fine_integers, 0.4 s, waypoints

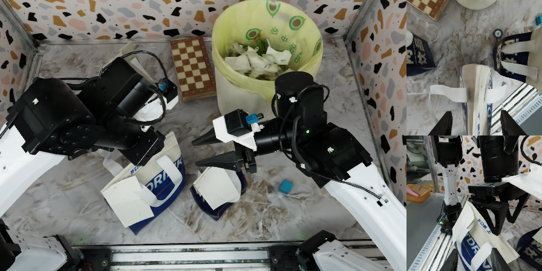R 170 -36 357, -14 97 -19, 99 16 7, 36. L 219 66 311, 28 -26 -92, -69 -73 0, 51. Camera -21 -40 843, 42 0 -91, -2 -100 -1
17020,-3569,35698,-11842,-14699,-10615,3601,21885,6644,31058,27398,-10892,5476,5053

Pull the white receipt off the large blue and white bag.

17018,-3569,35699,-11840,-14700,-10615,3498,21835,6730,27261,27376,-10896,5523,5018
